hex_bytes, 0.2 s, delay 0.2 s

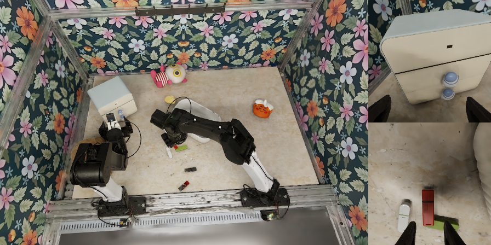R -58 944 420, -6 99 9, 84 1 54, 32. L -340 893 503, -34 23 91, 94 8 33, 92. Camera 994, -1 87 49, 100 1 0

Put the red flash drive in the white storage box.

8008008007FF7F9801A68800800800800800800000
